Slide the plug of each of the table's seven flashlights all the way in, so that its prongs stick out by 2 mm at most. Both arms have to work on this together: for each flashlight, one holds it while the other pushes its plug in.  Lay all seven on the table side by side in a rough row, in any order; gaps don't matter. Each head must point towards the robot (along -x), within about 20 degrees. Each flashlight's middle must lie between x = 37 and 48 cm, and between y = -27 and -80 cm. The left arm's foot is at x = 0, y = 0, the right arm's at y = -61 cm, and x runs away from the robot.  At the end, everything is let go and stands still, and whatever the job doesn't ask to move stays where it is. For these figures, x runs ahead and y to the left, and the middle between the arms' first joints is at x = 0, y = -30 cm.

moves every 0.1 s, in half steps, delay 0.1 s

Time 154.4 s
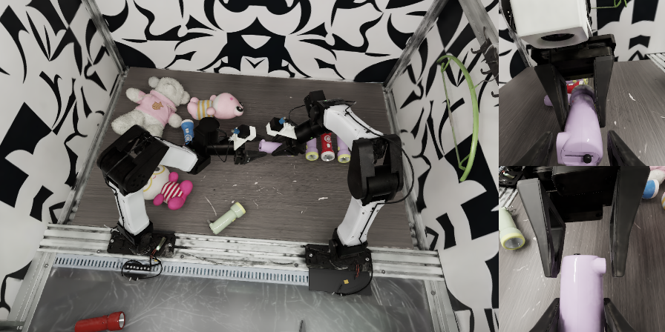C562 R525699369425565491489501599036 L520695369599514510509513401075

L452488498499502498512
R510504512499518498490 L416478499497496497506
R519506523495538494490 L392462503498492494500
R537514542490572488490 L367450518492480491500
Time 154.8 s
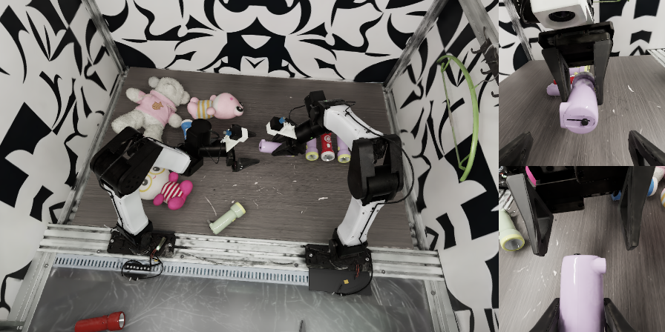C562 R526701369425565493496505600036 L508695369598515515514511402086

R548510562489598483490 L355448531487468487500
R556506581491618479490 L358454538481464487500
R558506597491630479490 L370460536477464488500
R563510603491636476490 L417470521481478490500
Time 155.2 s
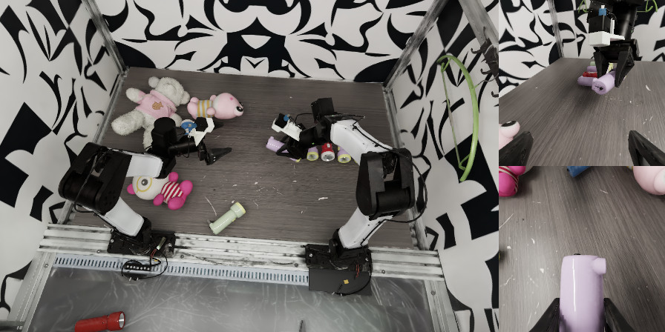C562 R534704375437575521544512589036 L484688377592511537536507407086

R566512603491638476490 L452482508484490493500
R567510598491638476490 L485494497485500494500
R573510593493640475490 L496498493488504494500
R569524588495630475490 L499496493491504495500
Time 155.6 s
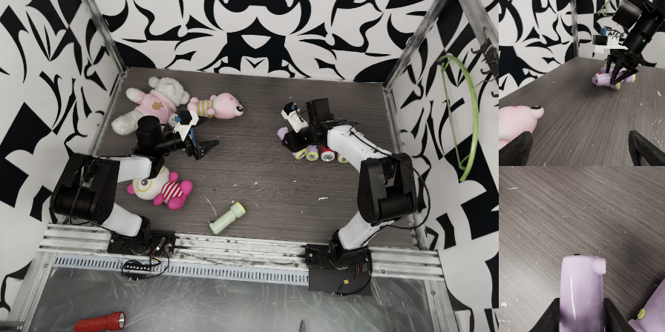C562 R542708386470585543589510544036 L478687378590511542542503409086

R566540578497616477490 L498494494493502495500
R552564551500584482490 L499492496495502497500
R539574532504556486490 L499490496
R525564524510532490490 L497490497
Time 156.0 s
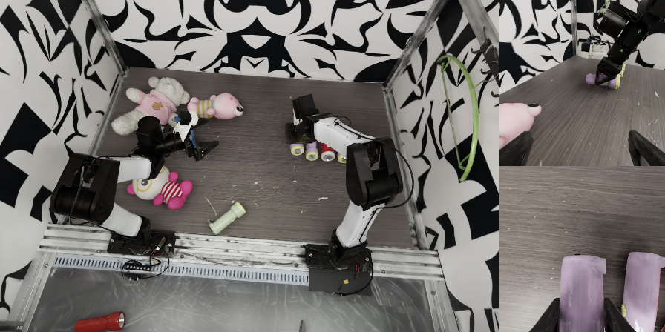C562 R549718393498590544600502500036 L478687378590511541542500409086

R511556522512516493490 L499490498
R503536523513508494490 L500494500
R501520523513504494490
R499504521513502494490 L501496502
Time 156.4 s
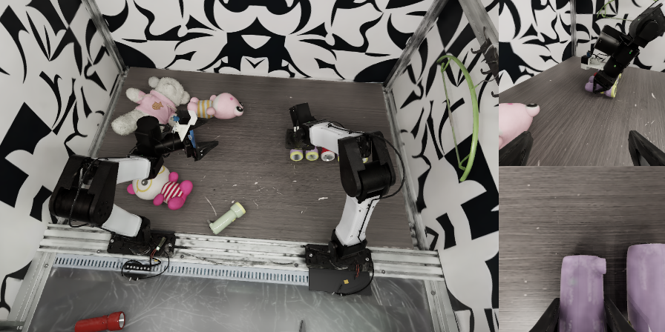C562 R551726394502590544600501494036 L478687377591511541541498409086

R500504516511502494490 L501496502
R502504512509502492490 L501496502
R502504512508502494490 L500496503
R503504510508502494490 L501496502
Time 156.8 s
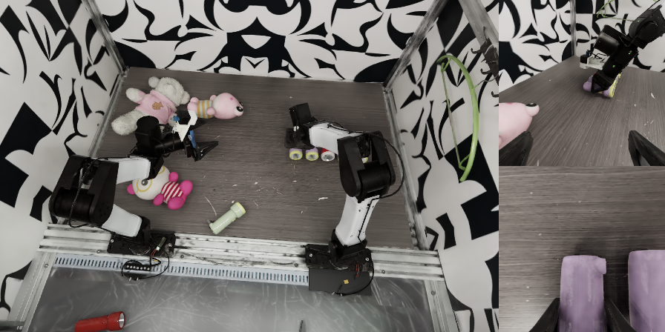C562 R551726395501589545600502493036 L478687377591511540541498409086

R502504512508502494490 L501496502
R502504509506500492490 L501496502
R499502506503500495490 L501496502
hold
